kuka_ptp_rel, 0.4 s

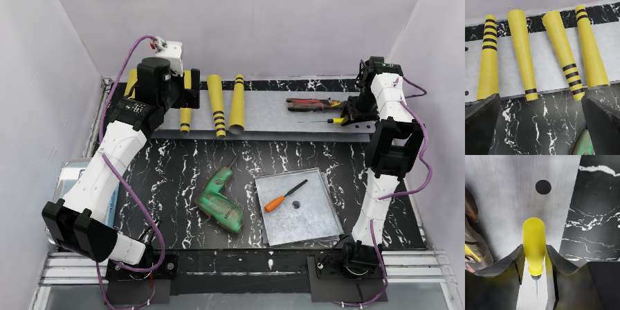R joints -9 131 123 -76 2 80, 467 -354 101, 11 -6 -99, -99 -2 -11, 20. L joints -21 83 88 -32 -10 -4, 404 182 322, 89 -15 -43, -16 -99 0, 88. Camera -174 33 940, 51 1 -86, 0 -100 -1

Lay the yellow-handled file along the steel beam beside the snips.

R: PTP_REL {A1 0.24, A2 0.80, A3 -0.53, A4 1.06, A5 0.47, A6 0.30}
R: GRIP(0.0)
L: GRIP(89.3)
